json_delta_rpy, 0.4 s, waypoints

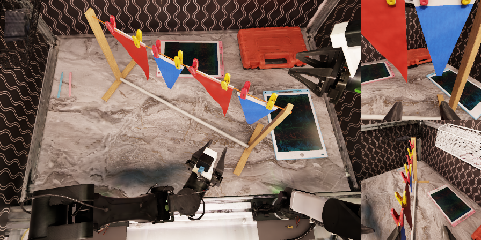R 270 -223 448, 51 81 -30, 84 -54 -1, 42. L 161 -75 217, 84 -54 0, -54 -84 9, 43. Camera -7 29 866, 37 -1 -93, -4 -100 -1

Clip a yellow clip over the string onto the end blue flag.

{"done": true}
